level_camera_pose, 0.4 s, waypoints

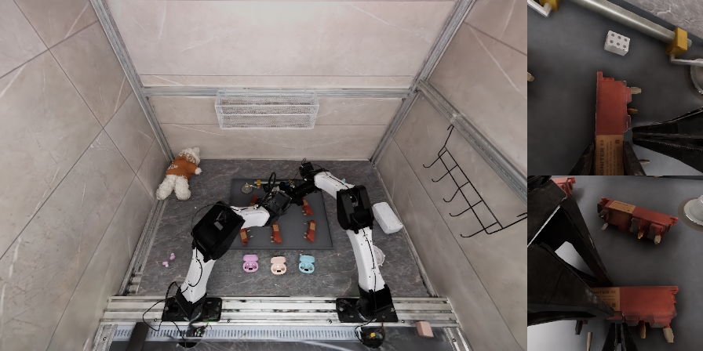R 97 866 562, -76 63 -13, -16 2 99, 4. L 65 867 537, 14 73 66, 93 -32 16, 23. Camera 902, 1 77 64, 100 -1 0
R524717390424563487484502599004 L516717384514573566593468516023

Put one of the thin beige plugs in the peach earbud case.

R531715391424564486483502599000 L516717384515573566593467516018
